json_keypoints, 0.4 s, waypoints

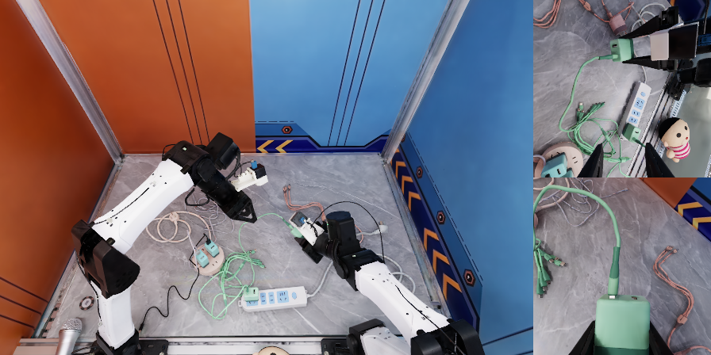R 292 -169 126, 64 48 -61, 73 -64 26, 40. L 281 -14 249, -11 -56 -82, -78 -46 43, 38. Camera -124 -61 875, 65 0 -76, 0 -100 0
{"right": {"points": [215.6, -226.2, 199.3, 270.2, -150.0, 118.6, 313.9, -188.3, 134.4]}, "left": {"points": [294.2, 53.2, 347.4, 258.6, -27.8, 261.4, 303.2, -1.1, 237.0]}}

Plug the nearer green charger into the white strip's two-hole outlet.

{"right": {"points": [216.6, -216.2, 203.2, 268.3, -125.2, 139.9, 306.0, -143.0, 163.1]}, "left": {"points": [328.7, 57.2, 341.0, 296.1, -42.6, 276.1, 335.6, -16.6, 242.3]}}
